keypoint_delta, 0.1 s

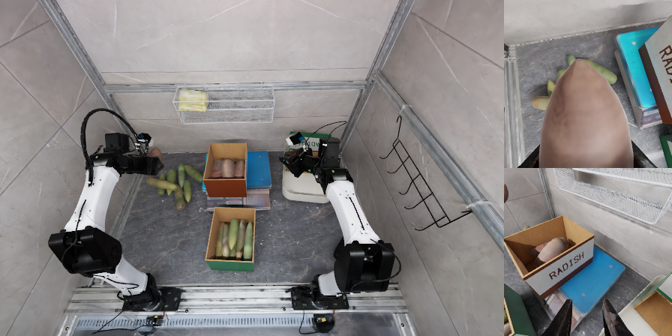R 117 590 530, -67 37 64, 69 -1 73, 30. L -405 639 538, 15 78 61, 98 -4 -20, 61. Camera 913, -1 78 63, 100 2 0

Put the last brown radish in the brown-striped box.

R500500500503500503497500496 L500476494452490527531484508
